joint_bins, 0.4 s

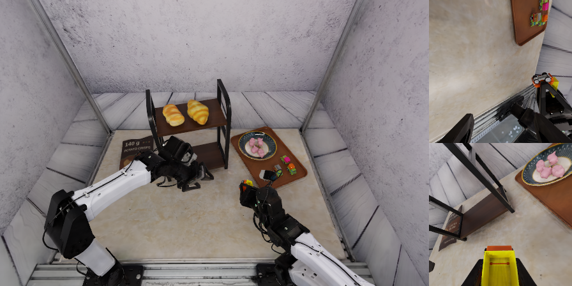R joints 33 42 22 -5 12 44, 266 -177 181, 86 30 -41, 1 -82 -57, 29. L joints -38 95 79 -41 29 -55, 278 -17 203, 9 -68 -72, 10 -72 69, 66. Camera -130 -59 886, 66 0 -75, -1 -100 -1

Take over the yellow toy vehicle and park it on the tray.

68 140 159 76 75 67 52 131 88 94 120 98 183 195
